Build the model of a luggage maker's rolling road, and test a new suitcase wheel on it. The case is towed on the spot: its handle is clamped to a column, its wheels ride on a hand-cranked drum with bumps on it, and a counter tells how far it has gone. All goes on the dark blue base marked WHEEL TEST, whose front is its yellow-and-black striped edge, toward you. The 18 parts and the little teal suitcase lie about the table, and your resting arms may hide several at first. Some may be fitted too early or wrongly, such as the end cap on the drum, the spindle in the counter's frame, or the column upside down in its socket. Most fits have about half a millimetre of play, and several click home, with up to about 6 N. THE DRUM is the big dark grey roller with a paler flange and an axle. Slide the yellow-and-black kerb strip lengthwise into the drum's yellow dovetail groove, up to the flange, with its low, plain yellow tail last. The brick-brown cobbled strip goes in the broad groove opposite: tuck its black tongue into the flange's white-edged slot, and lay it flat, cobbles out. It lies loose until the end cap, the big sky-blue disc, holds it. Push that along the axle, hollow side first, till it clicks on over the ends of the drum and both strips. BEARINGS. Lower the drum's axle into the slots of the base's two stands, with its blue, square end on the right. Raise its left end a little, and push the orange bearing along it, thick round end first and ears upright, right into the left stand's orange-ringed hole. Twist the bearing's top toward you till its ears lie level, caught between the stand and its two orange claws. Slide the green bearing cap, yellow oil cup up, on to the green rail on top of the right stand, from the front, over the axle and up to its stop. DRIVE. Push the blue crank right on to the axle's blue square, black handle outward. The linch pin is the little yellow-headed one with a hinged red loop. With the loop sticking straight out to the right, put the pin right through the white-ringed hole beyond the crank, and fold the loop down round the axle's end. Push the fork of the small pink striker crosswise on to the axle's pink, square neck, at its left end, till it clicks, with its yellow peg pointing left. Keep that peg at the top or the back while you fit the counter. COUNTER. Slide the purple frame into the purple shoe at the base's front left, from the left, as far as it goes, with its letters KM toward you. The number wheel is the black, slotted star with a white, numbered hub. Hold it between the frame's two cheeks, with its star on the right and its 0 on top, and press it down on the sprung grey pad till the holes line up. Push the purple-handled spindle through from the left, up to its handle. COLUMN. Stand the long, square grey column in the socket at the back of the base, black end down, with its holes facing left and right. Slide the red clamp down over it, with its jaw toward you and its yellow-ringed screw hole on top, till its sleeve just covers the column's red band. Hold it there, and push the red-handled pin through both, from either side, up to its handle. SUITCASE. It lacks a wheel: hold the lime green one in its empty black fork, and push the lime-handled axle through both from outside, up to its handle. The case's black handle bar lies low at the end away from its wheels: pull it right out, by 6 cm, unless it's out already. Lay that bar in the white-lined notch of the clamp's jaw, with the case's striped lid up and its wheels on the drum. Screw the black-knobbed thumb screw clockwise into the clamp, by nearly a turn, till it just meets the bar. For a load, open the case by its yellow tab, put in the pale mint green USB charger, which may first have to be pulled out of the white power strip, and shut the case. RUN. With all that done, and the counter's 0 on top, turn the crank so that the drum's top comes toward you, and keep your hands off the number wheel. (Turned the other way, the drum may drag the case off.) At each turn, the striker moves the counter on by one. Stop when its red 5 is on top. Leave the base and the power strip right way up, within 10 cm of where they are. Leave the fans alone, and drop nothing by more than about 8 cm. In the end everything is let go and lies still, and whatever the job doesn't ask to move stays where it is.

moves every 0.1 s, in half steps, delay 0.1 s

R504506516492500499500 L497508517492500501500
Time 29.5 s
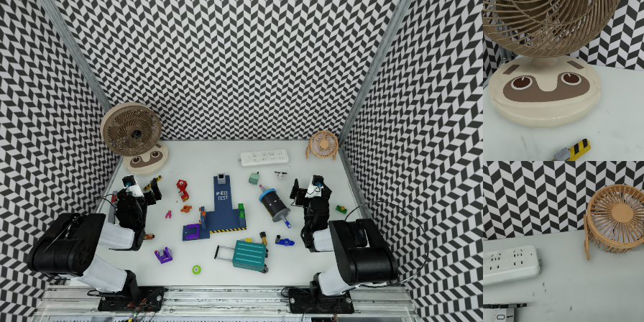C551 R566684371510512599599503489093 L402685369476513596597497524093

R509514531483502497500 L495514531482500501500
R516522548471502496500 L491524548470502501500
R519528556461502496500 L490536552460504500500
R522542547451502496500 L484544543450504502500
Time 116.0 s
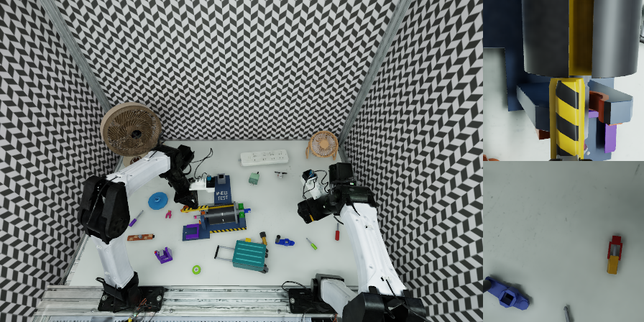C551 R560677339481591538590501543092 L457694347534591475511470405009

L494502485492500503491
L494502485492500503491
L496502486494500503491
L496504488494500503491
L495504493
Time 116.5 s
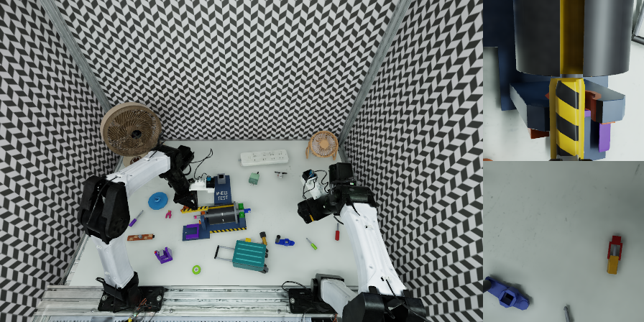C551 R560677339481591538590501543092 L457693346534590473511468406009

L495504495
L497504496
L498506498
L498506498
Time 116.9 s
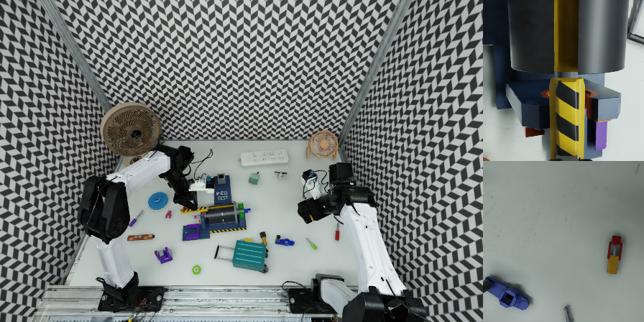C551 R560677339481591538590501543092 L457693345533590472511467406009

L498504498
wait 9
L502502502
L505500503498500498491
L507502503496502499491
L509502505494502499491
L509502505494502499491
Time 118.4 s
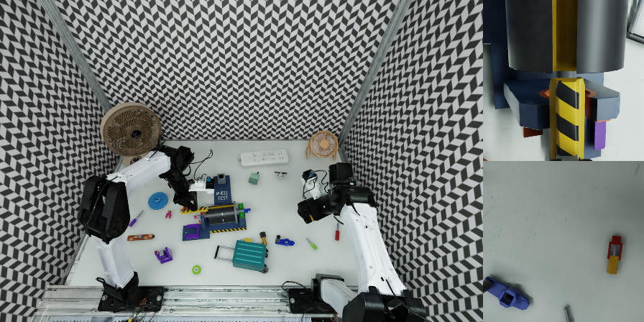C551 R560677339481591538590501543092 L457694345533590472511466407009

L509502503
L509502503
L509502503
L509502503
L507502503
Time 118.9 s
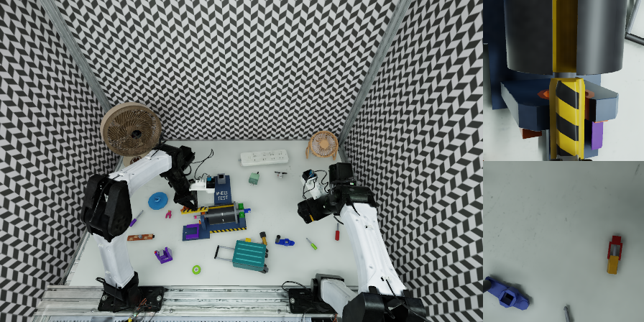C551 R560677339481591538590501543092 L457694345533589470512464407009

L507502505
L507502503
L505502503
L503504504
L505504505
L507506505
L505506505
L505506505
L505506505
L505506505
L505506505
L505506505
L505506505
L505506505
L501502504
L494500503500500500491
L490496502
L490494502500498500491
L486496498
L481496497
L479496497
L475496496
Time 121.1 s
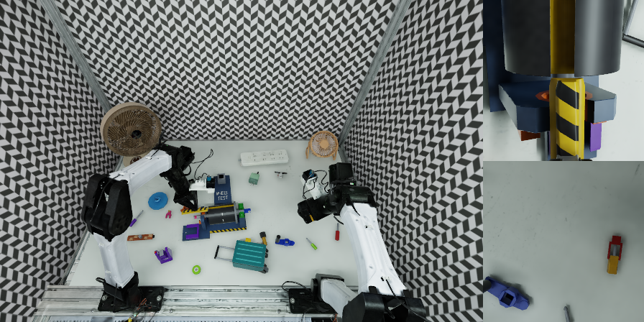C551 R560677339481591538590501543092 L457694345534588469511463408009

L471496496
L471496496
L473496496501500506491
L475494496503500508491
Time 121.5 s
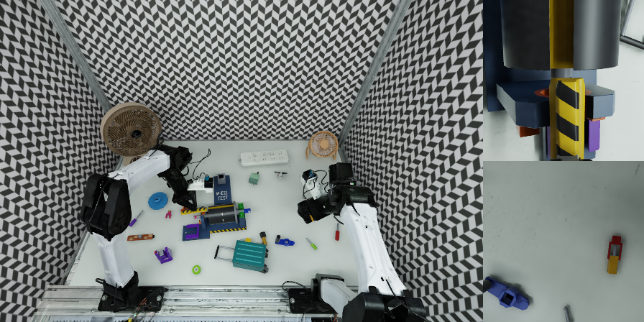C551 R560677339481591538590501543092 L457694345537587468510462408009

L475494498503500508491
L477494497503500508491
L477494497503500508491
L479494497503500508491
L486494498503500506491
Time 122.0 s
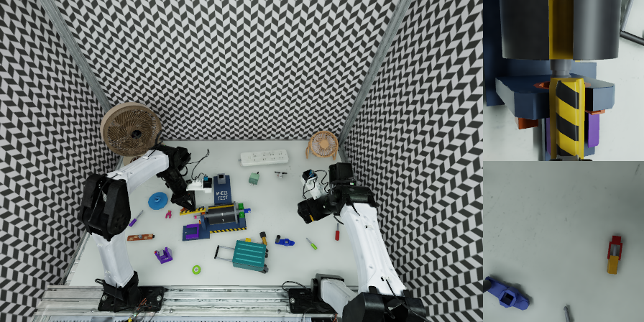C551 R560677339481591538590501543092 L455694345536588468511462408009

L492494499
L498496500
L502496502
L504496501
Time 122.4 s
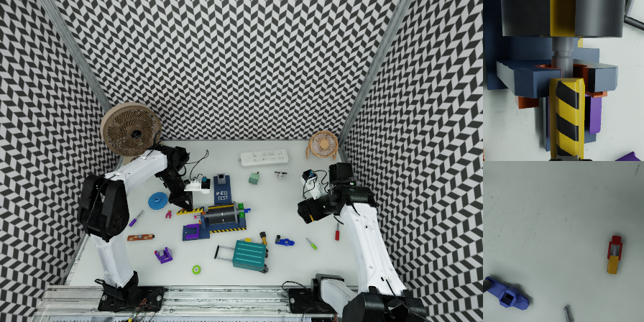C551 R560677339481591538590501543092 L453694344533589468512463408009

L504496501
L504496501
L504496501
L504496501
L504496501
L504496501
L504496501
L504498501
L504498501
L504498501
L504496501
L504498501
L504498501
L502498502
L501502504502502500491
L497506505
L505504505
L511504504504504499491
L515504504
L519504505
L519504507
L523504506
